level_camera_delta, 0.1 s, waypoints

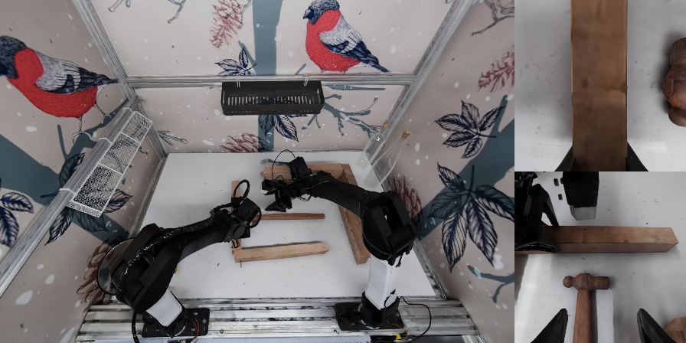R 39 692 426, -76 65 4, -2 -8 100, 65. L -87 764 340, -9 92 39, 99 6 8, 34. Camera 798, 0 77 64, 100 1 0

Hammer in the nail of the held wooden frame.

R511528481489499490501 L500500500501500499466
